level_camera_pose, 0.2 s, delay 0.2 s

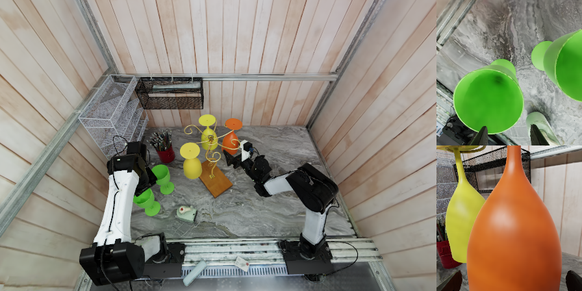R 69 679 537, -59 -11 80, 80 9 60, 91. L -300 671 325, -19 97 15, 72 3 69, 36. Camera 882, 0 78 63, 100 0 0
R517670384441489580580509560091 L425668331481597515572503569036

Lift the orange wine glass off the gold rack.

R514670388440490579579510561092 L425668331482597515572503569037
